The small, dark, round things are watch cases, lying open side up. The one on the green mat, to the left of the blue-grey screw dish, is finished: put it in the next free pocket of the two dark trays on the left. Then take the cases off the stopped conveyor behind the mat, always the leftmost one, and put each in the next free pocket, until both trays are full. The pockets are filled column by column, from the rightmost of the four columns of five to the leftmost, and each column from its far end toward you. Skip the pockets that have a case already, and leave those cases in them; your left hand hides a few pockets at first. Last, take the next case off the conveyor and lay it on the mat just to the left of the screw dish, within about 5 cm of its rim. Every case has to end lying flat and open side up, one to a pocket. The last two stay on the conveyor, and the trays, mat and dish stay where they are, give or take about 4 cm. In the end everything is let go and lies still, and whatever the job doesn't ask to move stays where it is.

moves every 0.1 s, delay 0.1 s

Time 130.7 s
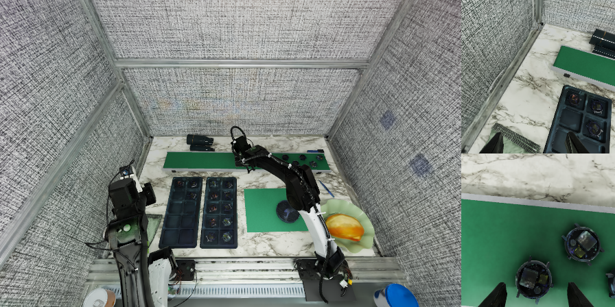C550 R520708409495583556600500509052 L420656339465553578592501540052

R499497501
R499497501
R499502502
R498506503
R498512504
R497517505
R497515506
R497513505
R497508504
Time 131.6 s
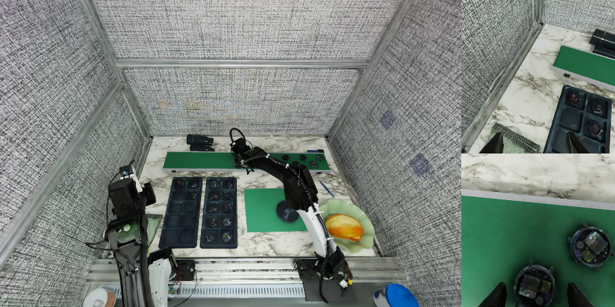C550 R519712410495583555600499509052 L420656339465553578592501540052

R497504503
R498503502
R499502501
R499502501
R499503501
R499503500
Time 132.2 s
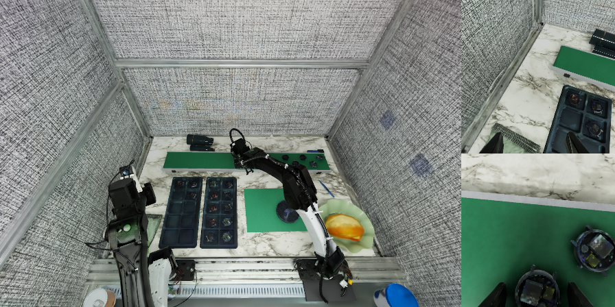C550 R518713411495582557600500509052 L420656339465553578592501540052

R500504499
R500504498
R500502499
hold
hold
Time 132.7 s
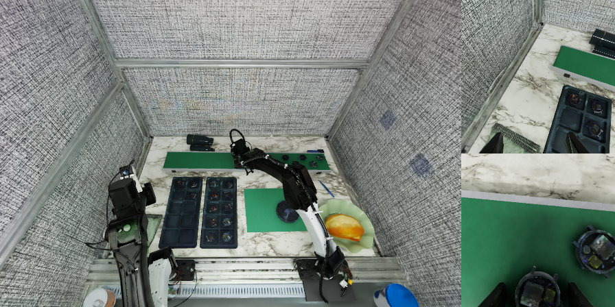C550 R519713411495582557600500509052 L420656339465553578592501540052

hold
R500500500500500500474
R500500500500500500474
R500500500500500500486
R500500500500500500491
R500500500500500500491
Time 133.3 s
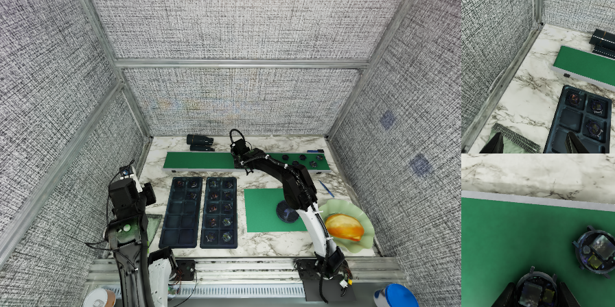C550 R519714411495582556600500509036 L420656339465553578592501540052

R500500499500500500491
R500497499
R501493498
R503481496
R504469494
R503458490
R503447487
R491445479502496501490
R477447471504492502490
R457458456504486503490
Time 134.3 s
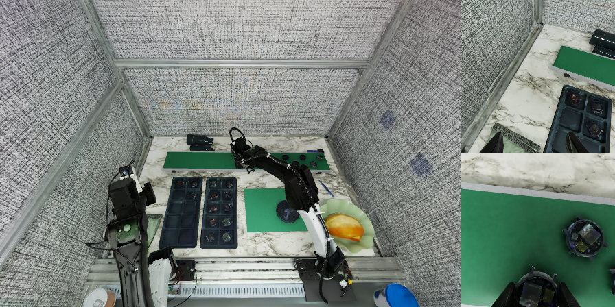C550 R519708407496584554599498510036 L420656339465553578592501540052

R444472443503482502490
R437483437502479502490
R434485439502478503490
R435481441503479504490
R435477443504479505490
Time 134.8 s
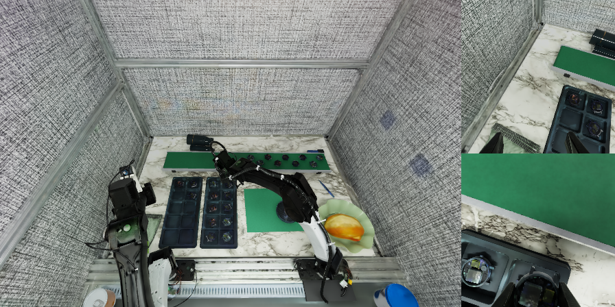C550 R494707381482585550593497537036 L420656339465553578592501540052

R435477443504479505490
R434479442503479505490
R433480444502479505490
R434485445501480504490
R447499454500483501490
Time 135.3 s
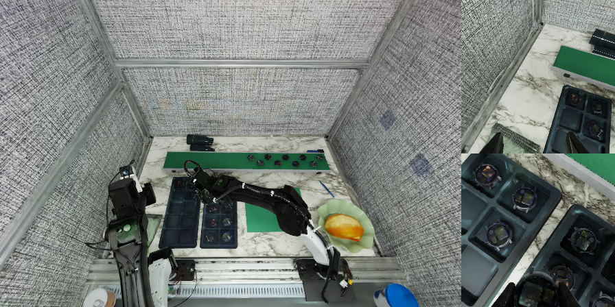C550 R467702357463581545579501562036 L420656339465553578592501540052

R461510461499486498490
R478518478499491498490
R487521491499495498490
R492519501
R491518504
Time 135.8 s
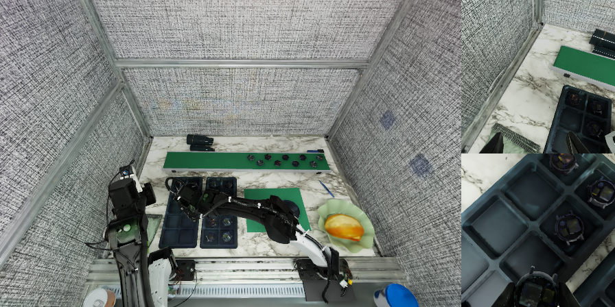C550 R457711346461584539570499571036 L420656339465553578592501540052

R491510504501499503490
R492503504501499504490
R493497503501499504490
R495496502
R497496502
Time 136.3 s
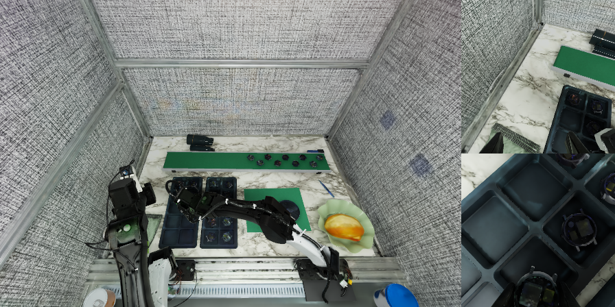C550 R455714347460583539570500571036 L420656339466553578592501540052

R498497501
R499498501
R499498501
R499498501
R499497502
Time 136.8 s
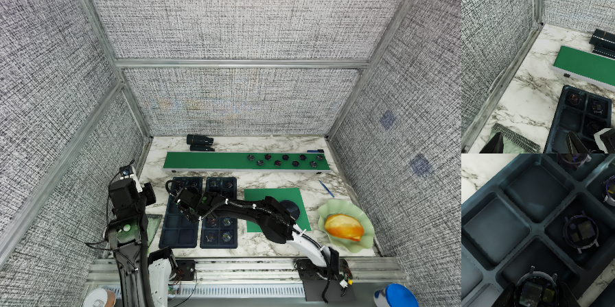C550 R455715347459583539570500572036 L420656339466553578592501540052

R500497502
R500497501
R500497501
R500497500
R500498500
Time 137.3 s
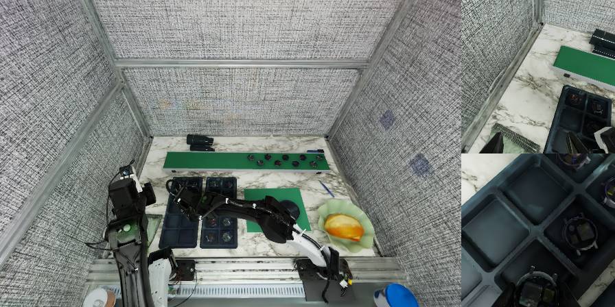C550 R455714347459582539569501572036 L420656339466553578592501540052

R499501500
R498506501
R497511503
R497516503
R498519503
R499521503
R500518502
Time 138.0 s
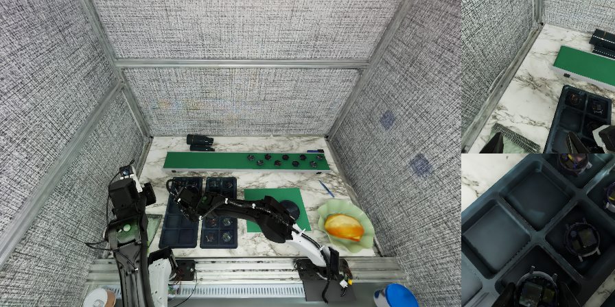C550 R453716348457581540569501572036 L420656339466553578592501540052

R500514501
R500511500
R500509500
R500509500
R500510500
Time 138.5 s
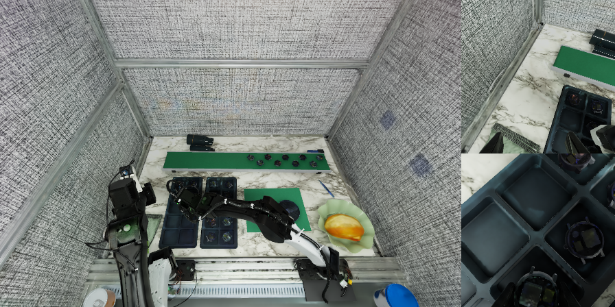C550 R453717348458581540569501572036 L420656339466553578592501540052

R501509500
R500506500
hold
R499498500
R499498500
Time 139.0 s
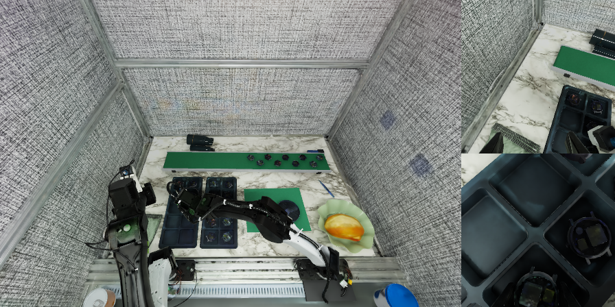C550 R454720348459582539569501572036 L420656339466553578592501540052

R499498500
R499498500
R499498500
R499498500
R499498500
R499498500
R499498501
R499498500500500500514
R500498500500500500508
hold
R502502500
R502502499
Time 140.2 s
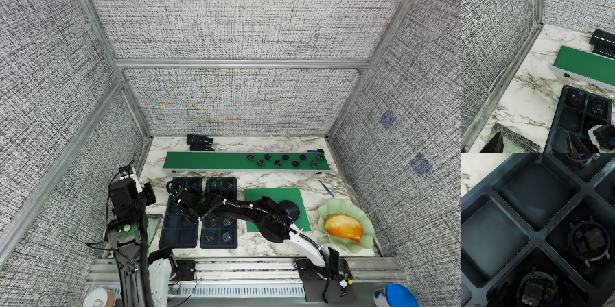C550 R453719348458582539569501572044 L420656339466553578592501540052

R502502499
R502502500
R503498499
R503495499
R506483498
R507470497
R509457497
R511445497
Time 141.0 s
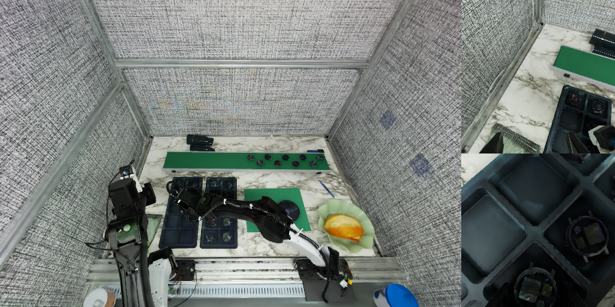C550 R455719348461584538569500572044 L420656339466553578592501540052

R519441506501501502509
R525441516501502504509
R541453534501504503505
R556469546500505501500
R565481554500505500500
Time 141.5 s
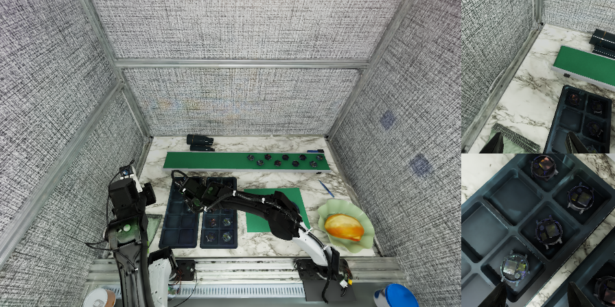C550 R466705356463584539573500569052 L420656339466553578592501540052

R564484557500504501500
R559481556501503503500
R555476555502502504500
R554474554502501504500
R555474554502501504500
